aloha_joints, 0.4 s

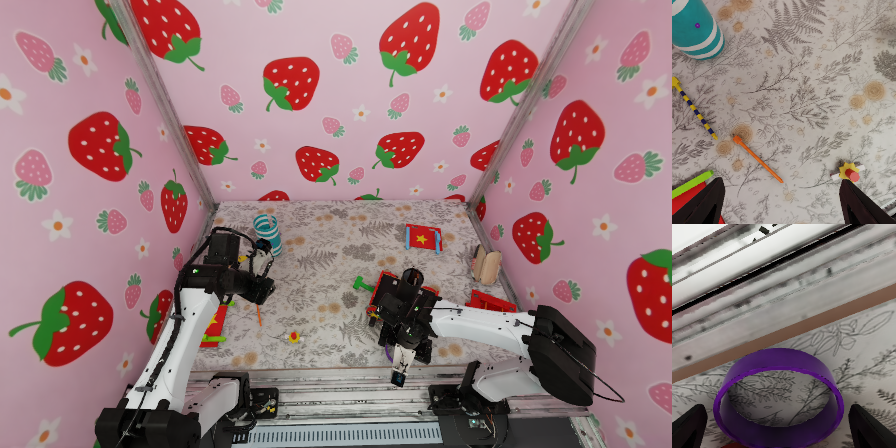R joints 54 80 42 -51 1 -104, 124 -141 29, 2 1 -100, 39 92 1, 95. L joints -3 62 60 -59 13 24, 253 257 190, 45 -25 -86, -49 -87 0, 76. Camera -132 66 863, 67 -2 -74, -2 -100 1
[-0.050, 1.087, 1.051, -1.037, 0.229, 0.416, 0.79, 0.942, 1.399, 0.726, -0.883, 0.018, -1.816, 0.99]

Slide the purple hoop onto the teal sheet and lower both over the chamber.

[-0.050, 1.087, 1.051, -1.037, 0.229, 0.416, 0.79, 0.940, 1.417, 0.725, -0.871, 0.019, -1.805, 1.00]
